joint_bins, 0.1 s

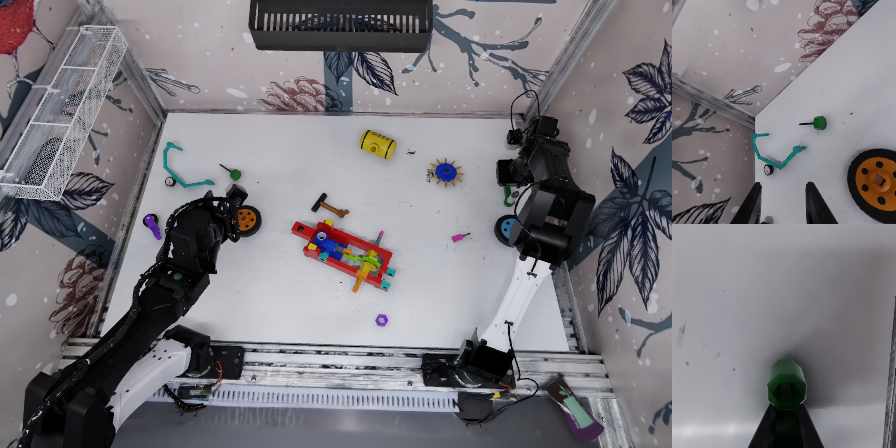R joints -18 135 110 -47 -2 -19, 505 -468 19, 32 -7 -94, 0 -100 7, 14. L joints -18 51 26 4 -23 39, 319 270 192, 94 12 -31, -14 -69 -70, 28. Camera -100 -22 908, 45 3 -89, 4 -100 -1

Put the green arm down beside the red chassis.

128 126 130 124 128 127 0 128 128 128 128 128 128 77
